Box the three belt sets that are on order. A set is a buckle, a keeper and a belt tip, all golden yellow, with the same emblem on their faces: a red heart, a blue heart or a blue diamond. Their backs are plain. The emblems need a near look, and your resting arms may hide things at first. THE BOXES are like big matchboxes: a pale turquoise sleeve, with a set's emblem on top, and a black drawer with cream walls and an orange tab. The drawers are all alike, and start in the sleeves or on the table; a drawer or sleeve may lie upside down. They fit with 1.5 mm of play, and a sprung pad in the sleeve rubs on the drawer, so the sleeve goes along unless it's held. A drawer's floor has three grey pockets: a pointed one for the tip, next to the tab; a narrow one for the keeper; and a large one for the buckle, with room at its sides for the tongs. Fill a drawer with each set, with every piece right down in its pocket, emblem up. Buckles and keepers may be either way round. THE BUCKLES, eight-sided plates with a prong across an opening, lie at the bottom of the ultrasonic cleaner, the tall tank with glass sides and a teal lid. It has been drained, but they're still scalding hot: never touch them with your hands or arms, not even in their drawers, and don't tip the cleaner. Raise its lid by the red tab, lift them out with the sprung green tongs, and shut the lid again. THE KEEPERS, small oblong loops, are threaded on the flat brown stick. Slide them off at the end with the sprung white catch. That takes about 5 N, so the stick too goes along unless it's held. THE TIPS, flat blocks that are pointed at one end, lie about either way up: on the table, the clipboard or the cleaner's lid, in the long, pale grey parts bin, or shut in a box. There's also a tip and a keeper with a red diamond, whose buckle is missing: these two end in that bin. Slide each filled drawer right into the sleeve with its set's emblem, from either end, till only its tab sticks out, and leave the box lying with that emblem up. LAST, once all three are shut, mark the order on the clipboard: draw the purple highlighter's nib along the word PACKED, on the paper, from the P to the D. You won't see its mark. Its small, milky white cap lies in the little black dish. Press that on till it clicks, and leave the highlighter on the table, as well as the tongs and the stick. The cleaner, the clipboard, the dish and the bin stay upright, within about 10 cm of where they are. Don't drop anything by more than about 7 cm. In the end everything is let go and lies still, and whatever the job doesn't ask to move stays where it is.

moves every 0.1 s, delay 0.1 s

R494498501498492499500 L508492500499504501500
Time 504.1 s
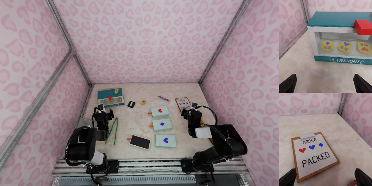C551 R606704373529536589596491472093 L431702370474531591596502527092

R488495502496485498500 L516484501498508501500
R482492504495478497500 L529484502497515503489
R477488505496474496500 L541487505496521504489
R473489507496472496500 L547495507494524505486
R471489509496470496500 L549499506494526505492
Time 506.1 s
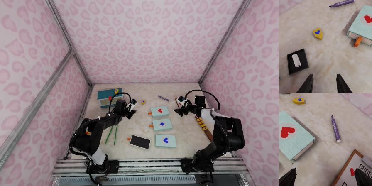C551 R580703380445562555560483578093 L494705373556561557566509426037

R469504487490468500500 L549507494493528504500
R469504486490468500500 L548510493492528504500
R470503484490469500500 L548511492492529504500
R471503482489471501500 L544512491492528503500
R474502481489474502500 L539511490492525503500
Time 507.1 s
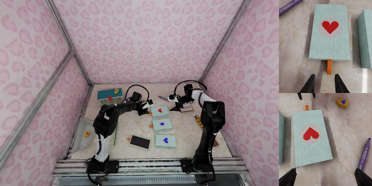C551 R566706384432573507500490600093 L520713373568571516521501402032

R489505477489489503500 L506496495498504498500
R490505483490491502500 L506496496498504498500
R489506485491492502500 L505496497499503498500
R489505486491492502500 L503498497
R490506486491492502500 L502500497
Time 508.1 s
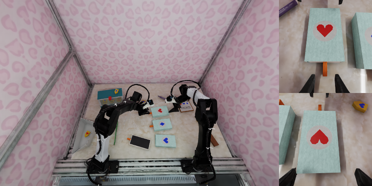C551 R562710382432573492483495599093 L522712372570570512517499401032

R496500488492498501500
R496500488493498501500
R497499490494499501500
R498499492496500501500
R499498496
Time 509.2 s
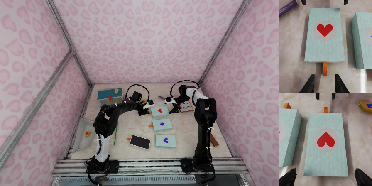C551 R562710379432572486481502598093 L522712372570570512517499401032

R493511499 L507518502
R493512500 L507518502
R494511502 L505513503
R495510503 L503510503
R495510503502501502500 L501508503
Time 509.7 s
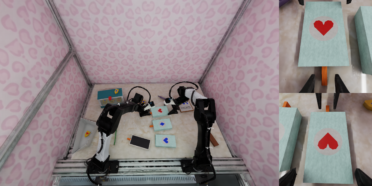C551 R560713378432572485481502598093 L524718372571570511516499401032

R494512502 L501508502
R494512502 L500506501
R495511503 L500505500
R496510503 L499503500
R497509503 L499503500
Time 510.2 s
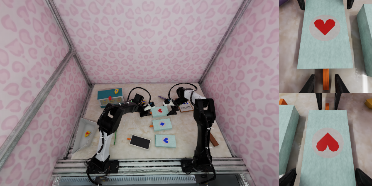C551 R559716378432572486481501598093 L525719373571570511516500401032

R498508502 L499503500
R498507501 L498503500
R498506500 L498503500
R498506500 L498502500
R498506500
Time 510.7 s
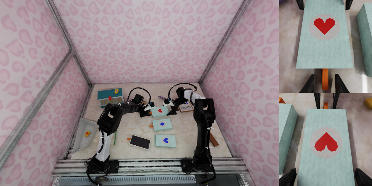C551 R558716378432572487481500598093 L525720373571570511517499401032

R498505501
R499503501
hold
hold
hold
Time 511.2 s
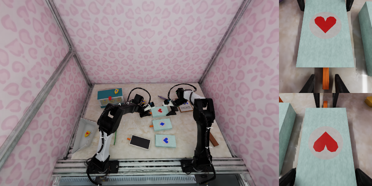C551 R558718378431571487482500598093 L524720373570570512517499402032

hold
R500500500500500500460 L501499500501500500467
R500500500500500500460 L501499500501500500467
R500500500500500500460 L501499500501500500488
R500500500500500500460 L500499500500500500492
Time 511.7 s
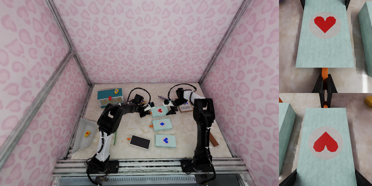C551 R558718378431571487482500598080 L525721373570570512517499402008

R500500500500500500460 L500499500500500500492
L500499500500500500492
L485502499499499501492
L471504497499498502492
L463506496498498503492
L452505492497498503492
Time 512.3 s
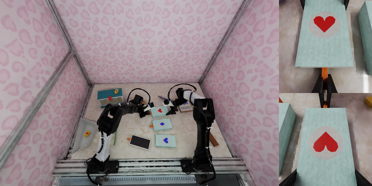C551 R557718378431571487481500598080 L523721372571570513518500402008

R503500500 L445505492497499504492
R506500500 L447505491497499504492
R506500500 L447504492497499504492
R506500500 L448504491497499504492
R505500500 L450503491497498504492
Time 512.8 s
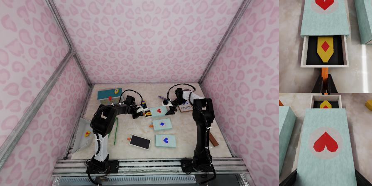C551 R556718378430570486481500598080 L509721370571569512517500401008

R504500500 L454502491497498504492
L460501491497498503492
L466501492498499503492
L470501492497499503492
L474500494497498503492
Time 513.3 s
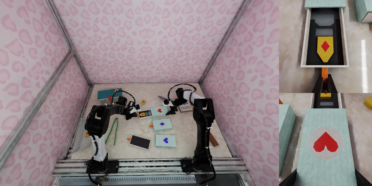C551 R557718378430570487482500598080 L496721368571570513517501401008

L477500494497498503492
L478500494497498503492
L481500494497498503492
L481499494498499502492
L481499494499499501492
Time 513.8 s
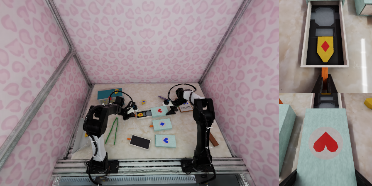C551 R557718378430570487482500598080 L492721367571570512517501401008

L482499494499500500492
L485498495
L489498495
L491498496
L491498496
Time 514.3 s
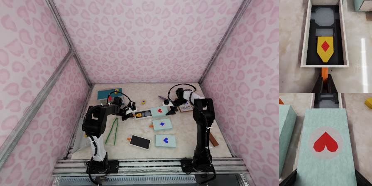C551 R557718378430570486482501598080 L489722367571569512516501401008

L491498496
L491498496
L493498496
L497498497
L500498497
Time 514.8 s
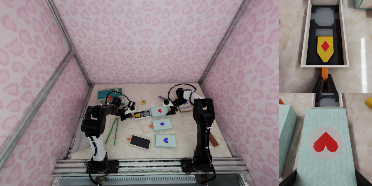C551 R557718378431571486482501598080 L487722366570570512517500401008

L501498499
L501498500
L501498500
L501498501
L501498501
L501499501
L501499501
L501499501
L501498501
L501499501
R500500501500500500514 L501499501500500499516
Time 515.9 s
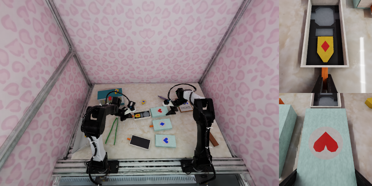C551 R557718378431571486481501598080 L486721365570570511517499401008

R500500501501500500513 L501499501500500499516
R500500501500500500512 L501499501500500500513
R496497501 L501499501
R495496500500501504500 L501499501
R495496500500501504500 L501499501
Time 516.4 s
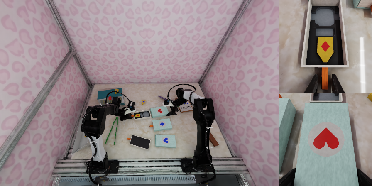C551 R559719378434573486481501598091 L486721365570570511517499401023

R495488500500501504500 L501492501
R495481499499501504500 L501485501
R500467499499501503500 L499474500
R504454500500501503500 L497465501
R505447489500501503500 L503460496
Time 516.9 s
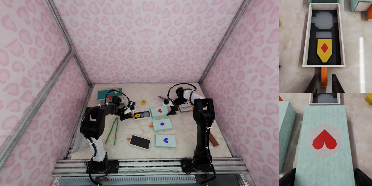C551 R559716379433573486482501598091 L486717365570570512517500401023

R506444477500501503500 L509459490499501500500
R505457465500501503500 L521471481
R503475457499501503500 L532483477497501500500
R501491457497501503500 L537493476497501500500
R501500461499501503500 L535504476496500501507
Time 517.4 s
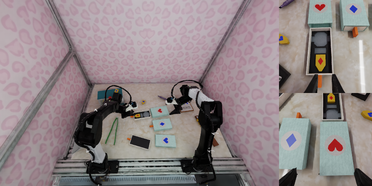C551 R561702370433573488483501599091 L493703361572568512514502401023

R501502465501502503500 L533509481498498502507
R501502467503502503500 L532509484499497502500
R501506469504503503500 L534509485501497502500
R500512471504503503500 L534508488502497502500
R500516473503503503500 L532508491503497502500
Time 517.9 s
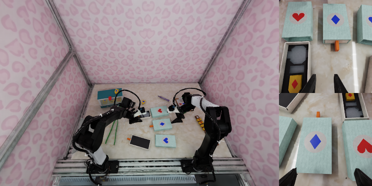C551 R562706353433573487484504599091 L508705349572569506510497401029

R499511484503502504500 L522506497503496502500
R499503496504502504500 L517508500503496501500
R498497502504501504500 L514511501503496501500
R497495501503501503500 L514512500502496501500
R497495498501501503500 L514513499502497502500
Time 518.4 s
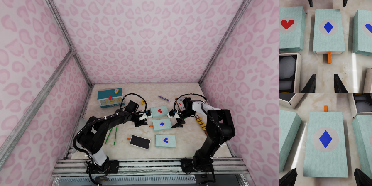C551 R563711348433573489486502599091 L517707344572569506511498401029

R497495497501501503500 L512513501502497502500
R497495497501501503500 L509514502502497502500
R498496497 L508516501501498502500
R498497498 L507517501501498503500
L508517501501498503500
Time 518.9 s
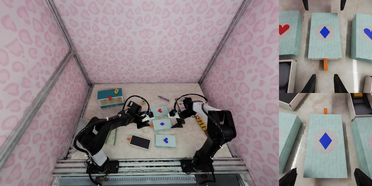C551 R562710348431572491486500599091 L521707343573568507511499401029

L507517501501498503500
L504516502501498503500
L502515504501498503500
L501514504501498503500
L501513504501498503500
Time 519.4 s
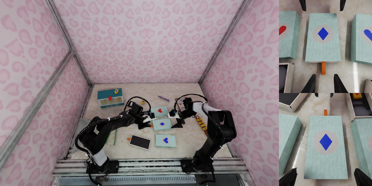C551 R562709348431571491487500599091 L523708342573568507511499401029

L500513503500498503500
L500513503500498503500
L500512502
L500507502
L500502502
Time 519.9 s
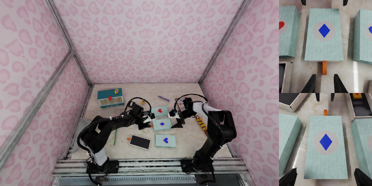C551 R562709348431571491487500599091 L523711343571570508512499401029

L501500501
L501499500
hold
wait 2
R498505500 L503507500
R496510500500499500500 L506513501
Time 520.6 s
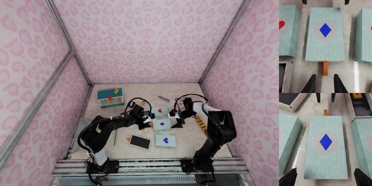C551 R562710348431571491487500599091 L523712343570570509513500401029

R495513500 L507518501
R494514501 L507518502500500499500
R495514501 L506513502
R494515500 L505508504
R493516499 L505506503
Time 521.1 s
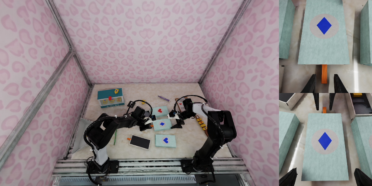C551 R562712348430571493488498599091 L525718343570571508512499401029

R493518499497499500500 L504506503
R494515499497499500500 L502505501
R494515499 L501503500
R494514498
R494515497
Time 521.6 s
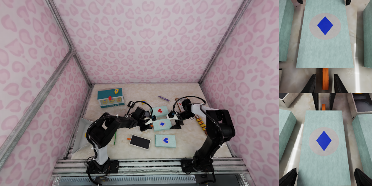C551 R561715348430572493488498599091 L526720344571570509513500401029

R495513498
R496510498
R496509498
R496508498
R496508498
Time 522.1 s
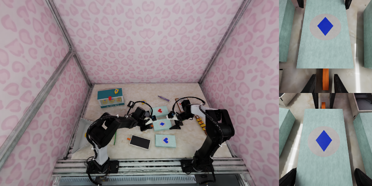C551 R560716348431572493488498599091 L526720344571570509513500401029

R497507498
R498503499
hold
hold
hold
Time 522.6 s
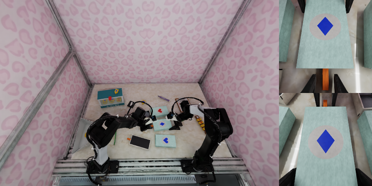C551 R560718347431571490487501599091 L526720344571570509513500401029

R500499501500500500460 L500500500500501500470
R500499501500500500460 L500500500500500500470
R500499501500500500460 L500500500500500500489
R500499500500500500460 L499500501500500500492
R500499500500500500460 L499500501500500500492
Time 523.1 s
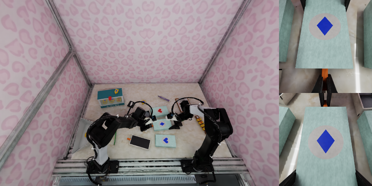C551 R560718348431571491487501599080 L526720344571570509513500401008

L500500500500500500492
L485503499499499501492
L470506498499499503492
L464507494498499504492
L453507493497498505492
L447507492497498505492
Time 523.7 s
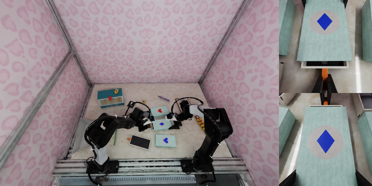C551 R559718347431571490487501599080 L522720343572569509512500401008

L450506492497498505492
L450505492497498505492
L450505492498498505492
L453504492498498505492
L457504492498498505492
